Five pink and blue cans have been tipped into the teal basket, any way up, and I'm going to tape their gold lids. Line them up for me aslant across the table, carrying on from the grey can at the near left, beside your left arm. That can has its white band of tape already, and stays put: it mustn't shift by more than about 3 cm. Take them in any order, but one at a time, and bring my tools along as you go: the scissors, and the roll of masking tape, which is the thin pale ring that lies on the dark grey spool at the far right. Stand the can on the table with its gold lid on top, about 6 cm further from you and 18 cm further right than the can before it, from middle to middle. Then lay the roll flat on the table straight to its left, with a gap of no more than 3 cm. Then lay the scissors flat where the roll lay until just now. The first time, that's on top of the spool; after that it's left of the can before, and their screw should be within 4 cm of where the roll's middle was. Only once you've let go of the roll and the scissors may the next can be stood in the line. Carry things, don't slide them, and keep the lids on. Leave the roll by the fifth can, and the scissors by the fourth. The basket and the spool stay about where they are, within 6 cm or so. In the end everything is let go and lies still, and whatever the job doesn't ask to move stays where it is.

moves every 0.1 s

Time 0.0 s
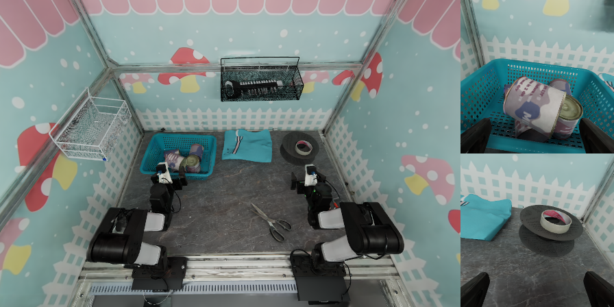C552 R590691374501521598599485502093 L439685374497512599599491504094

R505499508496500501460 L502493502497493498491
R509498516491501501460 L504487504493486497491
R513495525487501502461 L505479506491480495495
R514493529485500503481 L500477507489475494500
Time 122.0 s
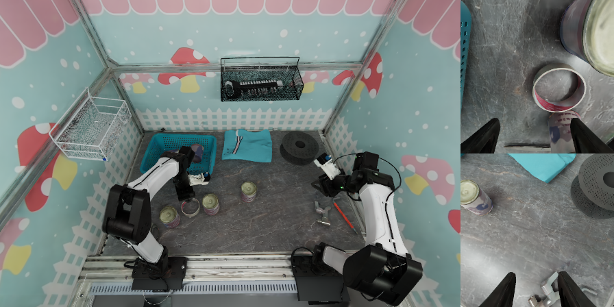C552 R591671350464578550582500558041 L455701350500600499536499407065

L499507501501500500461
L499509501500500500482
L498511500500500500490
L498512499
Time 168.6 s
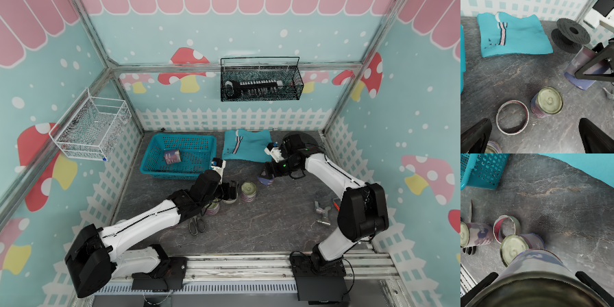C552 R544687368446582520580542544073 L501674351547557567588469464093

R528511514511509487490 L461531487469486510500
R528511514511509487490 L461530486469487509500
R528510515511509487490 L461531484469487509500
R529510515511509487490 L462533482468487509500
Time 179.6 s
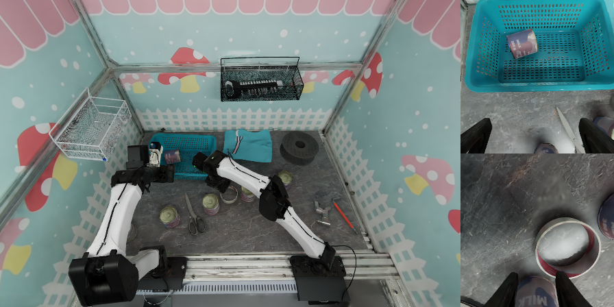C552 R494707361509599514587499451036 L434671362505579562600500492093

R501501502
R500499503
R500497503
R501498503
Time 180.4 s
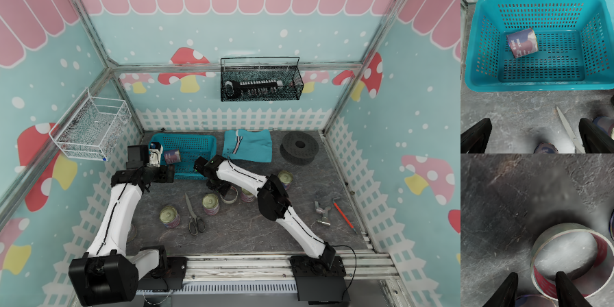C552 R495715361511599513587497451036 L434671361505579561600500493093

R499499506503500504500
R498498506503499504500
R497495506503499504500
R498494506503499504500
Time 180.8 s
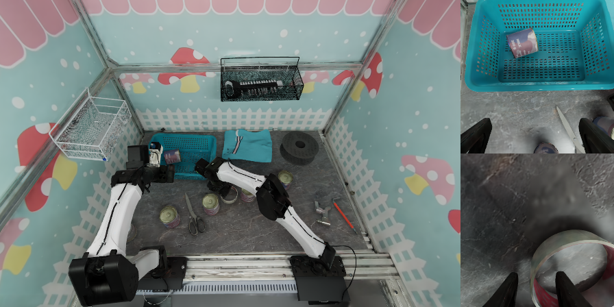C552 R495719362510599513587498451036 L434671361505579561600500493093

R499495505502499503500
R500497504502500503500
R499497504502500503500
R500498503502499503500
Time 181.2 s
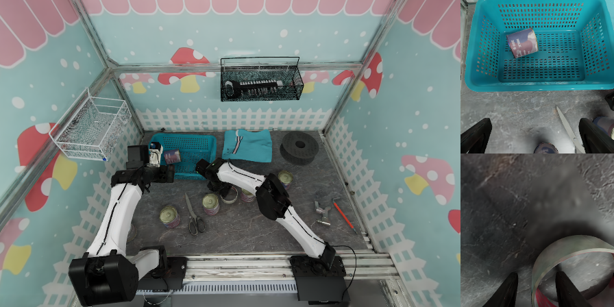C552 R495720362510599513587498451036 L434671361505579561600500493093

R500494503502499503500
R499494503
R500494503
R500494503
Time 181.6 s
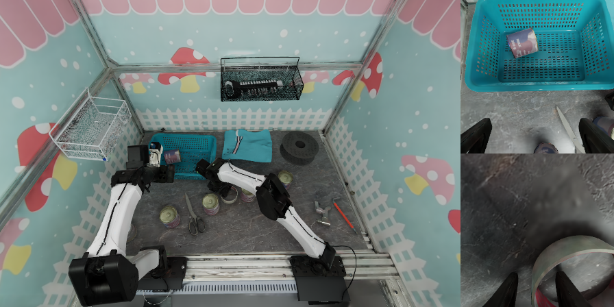C552 R495720362509599514587499451036 L434671361505579561600500493093

R500495503
R499494503
R499494503
R499494501
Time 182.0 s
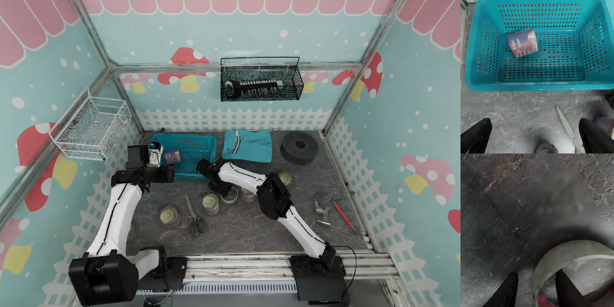C552 R495720364508599515587500451036 L434671361505579561600500493093

R499495499
R499495498
R499495499
R499497499
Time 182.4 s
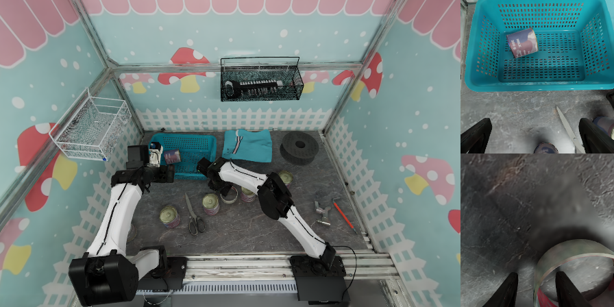C552 R495719364507599515587501451036 L434671361505579561600500493093

hold
hold
hold
R500500499499500499464
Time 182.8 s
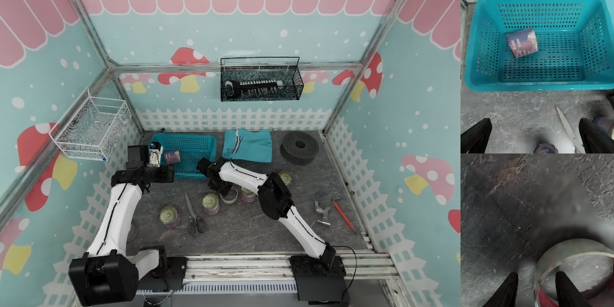C552 R495719364507599515587502451026 L434671361505579561600500493093

R500500499499500499464
R500500500499501499484
hold
R501503500
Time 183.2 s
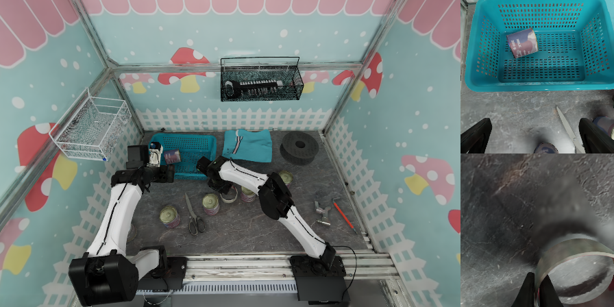C552 R495717364506599515587502451004 L434671361505579561600500493093

R501506499
R502507499
R501507499
R501507500
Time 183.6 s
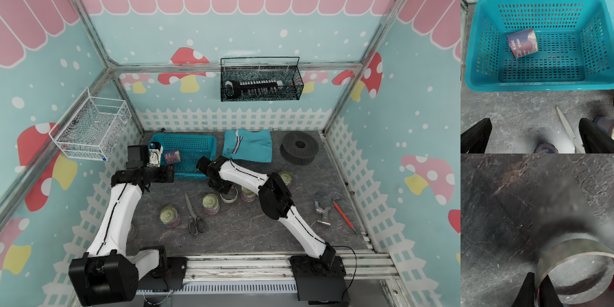C552 R495717364507599515587501451004 L434671361505579561600500493093

R500507499
R501506500
R501503500
hold
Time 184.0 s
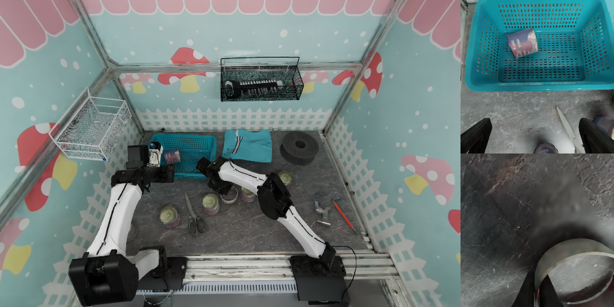C552 R495719364508599514587500451004 L434671361505579561600500493093

hold
hold
R500487501500500501497 L503503497498499500460
R500474502 L507506494496498499460
R500472510498500509497 L510510490493496499467
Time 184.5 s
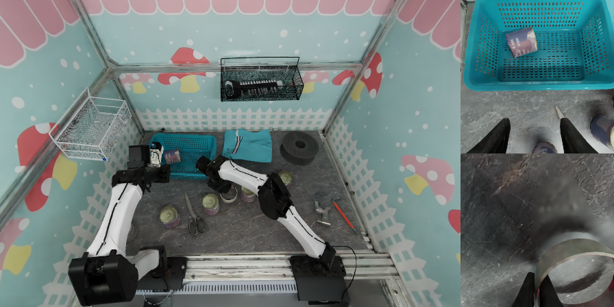C552 R494716364506599515587502451004 L435672361505580560600499493051

R501476517497500516497 L512513487490494498488
R504485521493501521497 L511515485488493498494
R499481527494501526497 L510516485487492498500
R487472528497501530497 L510516484487491498500
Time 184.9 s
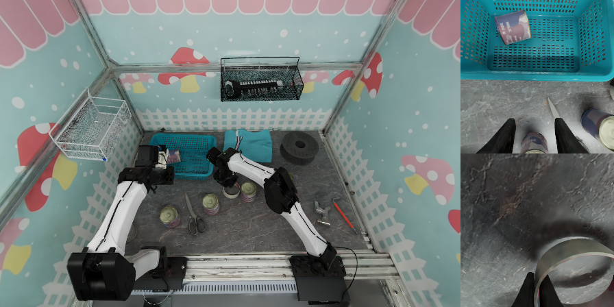C552 R499716371492600505583509444004 L440675358505585552600496497043

R481468525499500531497 L510516483487491498500
R477456512505500527497 L508515483488491499500
R474444501511500521497 L507513484489491499500
R474436495515500517497 L505512486490492499500
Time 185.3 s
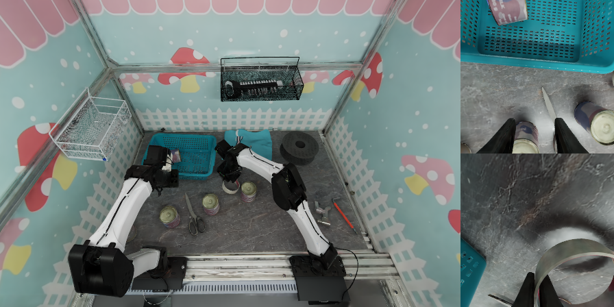C552 R497710374475597506578524441004 L444679355504590544600494504043

R474430494517500512497 L505511487491493499500
R478433493517501508497 L505511487491493500500
R484438491516501503497 L506511487491494500500
R491452495512502502497 L503508489492495500500
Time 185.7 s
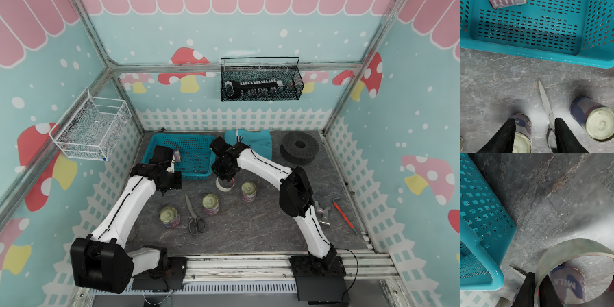C552 R490696370469594516576535445004 L446682352503593537599493509043

R498448497512501499497 L503508489492495500500
R505442498511501497497 L504509488492495500500
R509434496512501495497 L506511486491495500500
R507446495510500496497 L503509488492495500500
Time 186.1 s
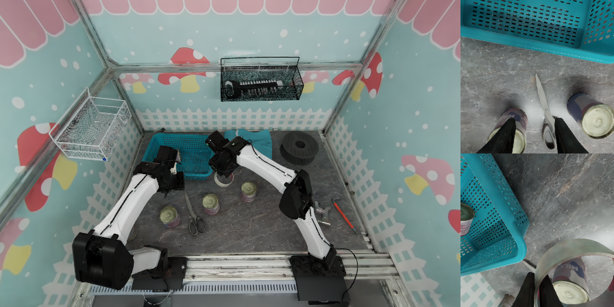C552 R490683370472593525577537448004 L448683350503595532599493513043

R522461496509500494497 L503509488492495500500
R536472499508500492497 L504509488492495500500
R545469503510500492497 L506510486491495500500
R548470509511499494497 L506512485490495500500
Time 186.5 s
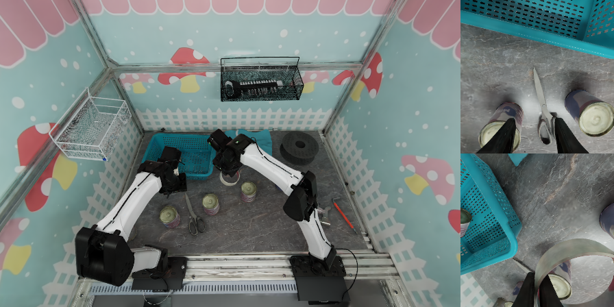C552 R498678368480594528579532448004 L451685348503596527598492517043

R550475514512499495497 L505512485490494500500
R549484516512498495497 L506511485490494500500
R532487514511497497497 L504508487492495500500
R528488516512496498497 L504509487491496500500
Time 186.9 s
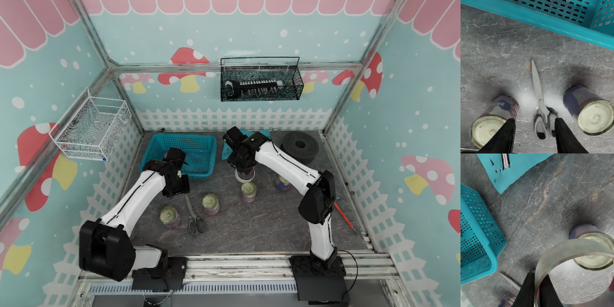C552 R513678371487594531581528448004 L453688346502598520597493521043

R530488518512496499497 L504509487491496500500
R538491518512497499497 L506511485490495500500
R530486518512498500497 L505509486491496500500
R528489519512497500497 L505509486491496499500
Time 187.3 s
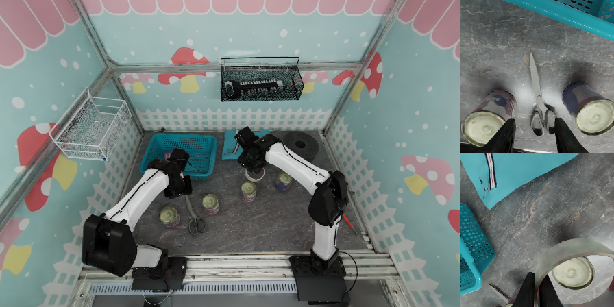C552 R524680375490593534582527449004 L454690345502599515597494525043

R527494519512497500497 L505510485491496499500
R533501518511497499497 L506512484490495499500
R526496516510497500497 L505510486491496500500
R519500517510497500497 L504512485490496500500
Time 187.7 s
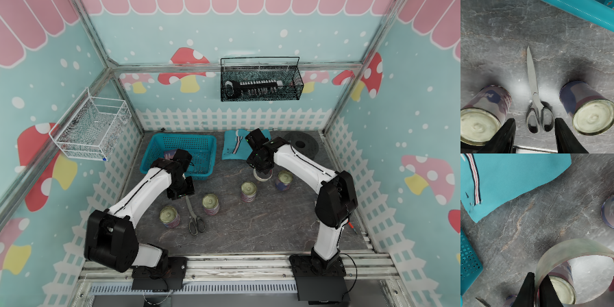C552 R534686378493593536582525450004 L457692344504599511596494529043

R514507515508496499497 L504513484489496500500
R515516513506496498497 L505513483488496499500
R513523511500497496497 L505515483487495499500
R508529510495497494497 L505517482487494499500
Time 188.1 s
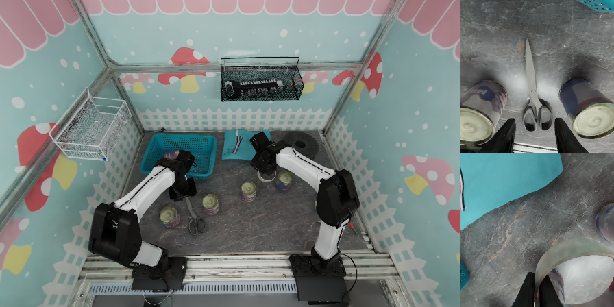C552 R539693379496594535584522450004 L458696343504600504594495533043

R501529507494497494497 L503515483488495500500
R499534503490497493497 L502516484488495500500
R499530499489497493497 L500518485487495500500
R498525500490497494497 L499518486488495500500
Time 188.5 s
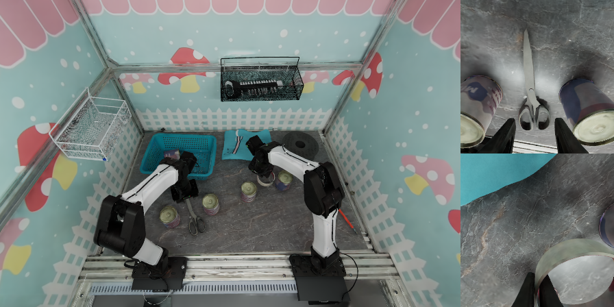C552 R540705380503597523585509449004 L460700342505600496593496537043

R498523499493497496497 L498516486489496499500
R499520497495497497497 L498513487491496499500
R499515498498497499497 L497512488491496500500
R498513500 L496512487491497501500
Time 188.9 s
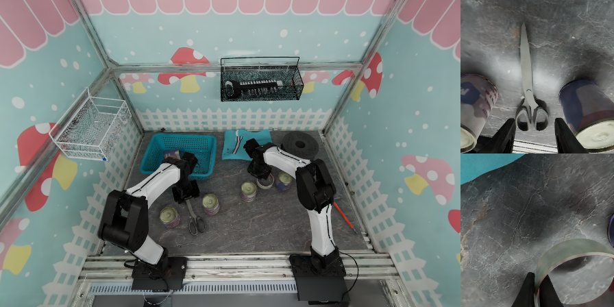C552 R540712380506598517586503448004 L461702341507599492592497539043

R497512500 L495511487492497501500
R498513500500497500497 L495509488493497501500
R498514499 L495508488493497500500
R498514499499497500497 L494509487492497501500
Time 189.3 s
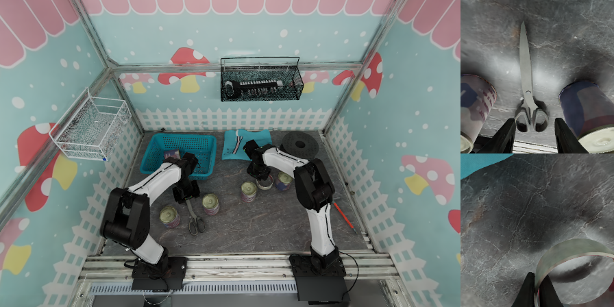C552 R540715380507598517586503449004 L461703341507599491592497540043

R498514499 L494510487492497501500
R498512499 L495509487492497501500
R499509498 L495507487493498501500
R499506498 L495506487493498501500
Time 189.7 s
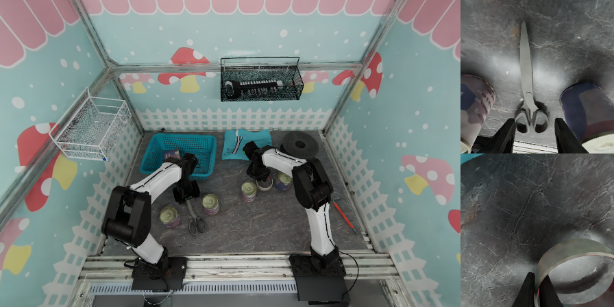C552 R540717380507599516586503449004 L461704341508599489592497540043

R499504499 L495505487494498501500
R499503499 L495505487494498501500
R499503499 L495505487494498501500
R499503499 L496504488495499501500
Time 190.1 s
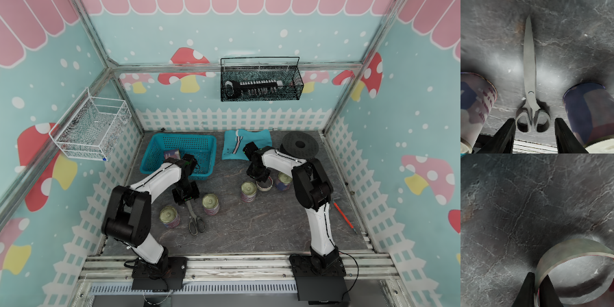C552 R540718380506599516586502450004 L460705340508599487591498542043

L497502492496499501500
L498501495
L499500498
hold
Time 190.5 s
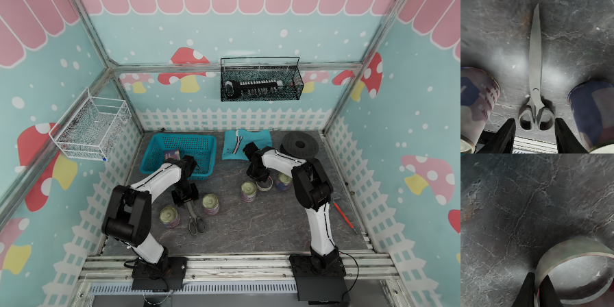C552 R539718380506598516587503451004 L459706338507598484591500542043

hold
hold
hold
R500499499500501500527 L500506500
R500499499500500500527 L500512501
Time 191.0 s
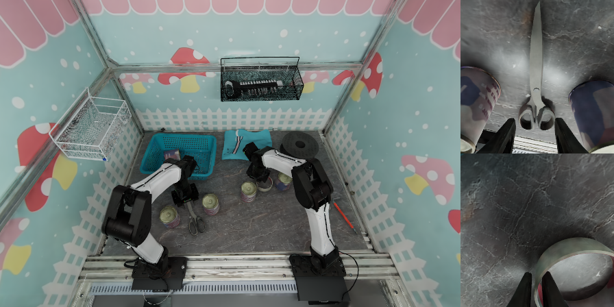C552 R539718380506598516587503451019 L459706338507598483591501542043

R500499499500500500520 L501518501
L502520503
R499488498 L503519504503501499500
R498478497 L504518505504501499500
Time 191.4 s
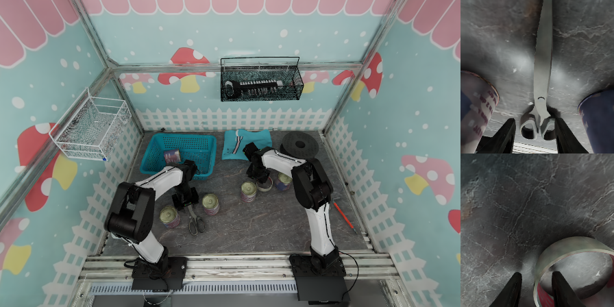C552 R539718379506599515587502451029 L459712336506598481591503542043

R498477497 L504513506504501499500
R497469499 L505511506504501499500
R497465502503501501500 L505510506504501499500
R497463502503501501500 L505511505503501499500
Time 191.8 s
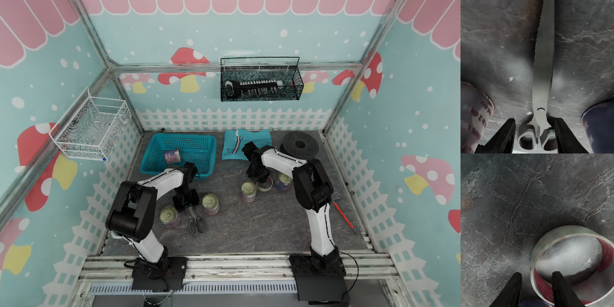C552 R539715377507599514588500452029 L459716336507598482590502543043

R498468502503502501500 L504509504
R499472501503502501500 L505508504503501499500
R500475501502502501500 L505507504503501499500
R500474502503502501500 L505507504503501499500
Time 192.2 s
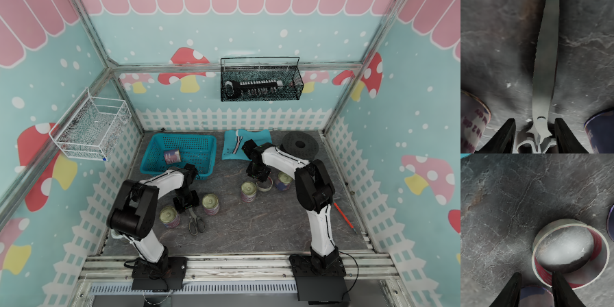C552 R539711377507599513588500452029 L459718336507598482590502543043

R499473503503502501500 L505507504
R498473503504502502500 L505507503
R498474503504502502500 L505507503
R499477503504502501500 L505505503
